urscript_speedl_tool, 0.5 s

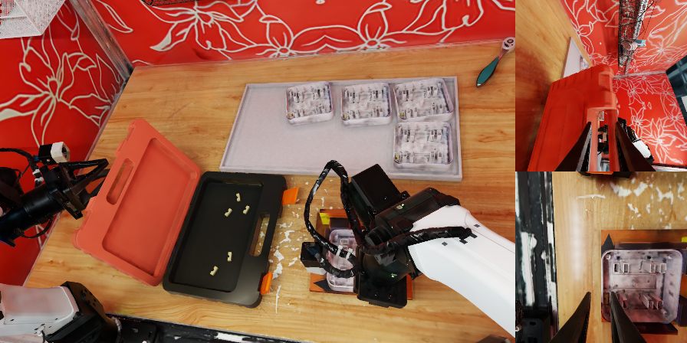R 3 651 229, -33 94 4, 19 2 98, 27. L -423 510 434, 83 13 54, 19 -98 -5, 32. Camera 705, -21 79 58, 97 26 0

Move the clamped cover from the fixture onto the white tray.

speedl(in_tool([0.007, 0.001, 0.010, 0.00, 0.01, -0.02]), a=5) # right
rq_move(178) # right
speedl(in_tool([0.000, 0.000, 0.000, 0.00, 0.00, 0.00]), a=5) # left
rq_move(167) # left
